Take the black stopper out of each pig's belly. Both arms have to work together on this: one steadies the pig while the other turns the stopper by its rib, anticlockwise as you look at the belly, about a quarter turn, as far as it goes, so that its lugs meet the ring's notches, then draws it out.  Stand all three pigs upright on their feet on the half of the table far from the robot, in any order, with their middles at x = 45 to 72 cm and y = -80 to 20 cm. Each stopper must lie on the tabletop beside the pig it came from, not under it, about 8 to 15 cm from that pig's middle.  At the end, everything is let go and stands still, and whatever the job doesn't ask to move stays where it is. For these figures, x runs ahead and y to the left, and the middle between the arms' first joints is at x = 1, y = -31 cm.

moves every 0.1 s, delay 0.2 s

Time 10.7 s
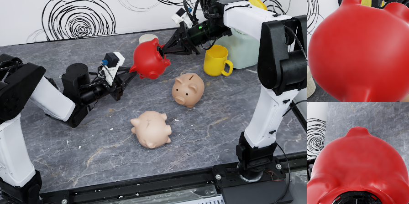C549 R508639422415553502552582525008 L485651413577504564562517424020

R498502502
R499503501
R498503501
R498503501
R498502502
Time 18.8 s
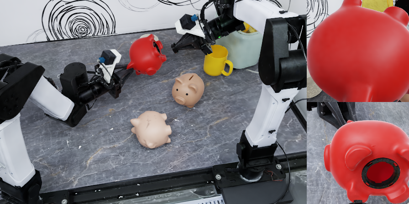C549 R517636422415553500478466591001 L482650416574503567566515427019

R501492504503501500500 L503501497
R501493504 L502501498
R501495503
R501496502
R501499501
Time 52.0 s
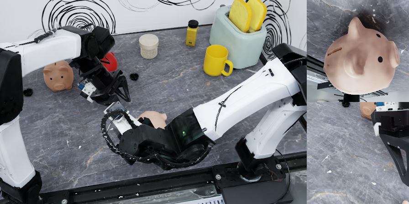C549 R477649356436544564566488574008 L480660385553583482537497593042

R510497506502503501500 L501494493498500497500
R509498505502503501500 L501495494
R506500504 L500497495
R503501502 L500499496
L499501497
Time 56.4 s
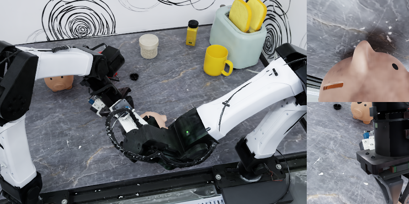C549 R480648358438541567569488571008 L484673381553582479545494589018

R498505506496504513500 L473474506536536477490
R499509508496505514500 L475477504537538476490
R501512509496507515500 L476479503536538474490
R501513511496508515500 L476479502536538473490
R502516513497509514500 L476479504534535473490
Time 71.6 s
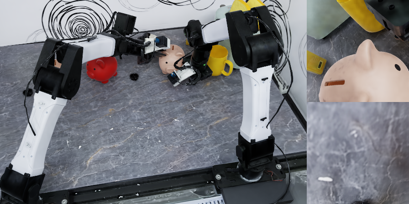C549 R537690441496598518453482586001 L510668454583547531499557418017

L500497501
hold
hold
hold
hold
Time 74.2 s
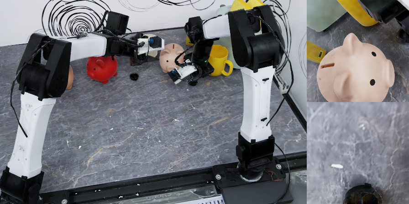C549 R539686440497599514453486587009 L501661447579550536502557418041

R515470485 L435465477502483508500
R515474482501501500500 L436468476501483508500
R514477483501501501500 L444471480502485507500
R512479484 L451475483502487506500
R509483488502500501500 L465486488501490505500
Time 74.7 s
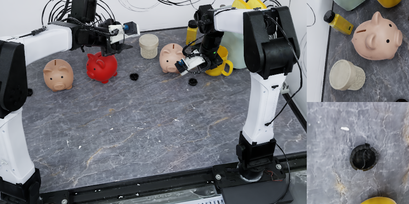C549 R543674438496598519456481587009 L481642439569551552512562423041

R505487490 L474497492499492504500
R502492492 L483506495498494504500
R501494493 L487510497498496503500
R500495494 L489509498498496503500
R500495495 L490506499499496503500
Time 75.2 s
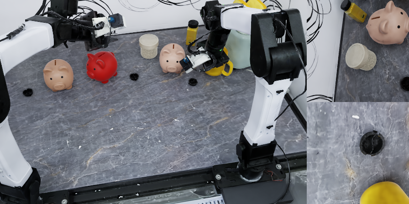C549 R547669435497598520457480588009 L470632434562550560517566427041

R500495495 L491504499500496502500
R500495495 L491504500500497502500
R500496496 L492502500500497502500
R500498498 L494500501
R499500499 L497500500
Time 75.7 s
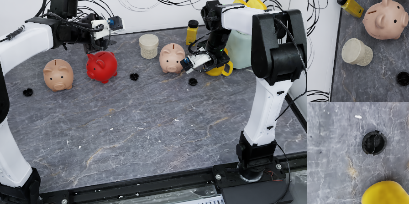C549 R547668434496598521457480588009 L468633434560552560518565426041

hold
hold
hold
hold
hold
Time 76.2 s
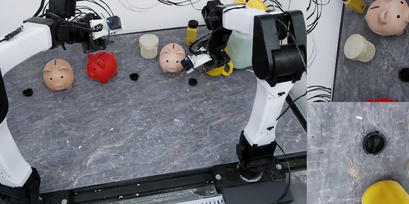C549 R547667434496598521456479588009 L467633434559553561518565427041

hold
hold
hold
hold
hold
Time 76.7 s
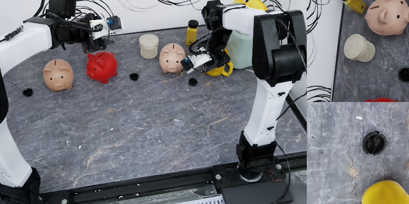C549 R547668434495598521456479588009 L467633434559553561518565427041

hold
hold
hold
hold
hold
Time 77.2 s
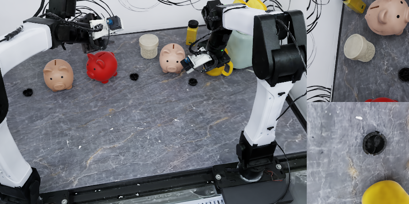C549 R547668434495598521456479588009 L467633434559553561518565427041

done
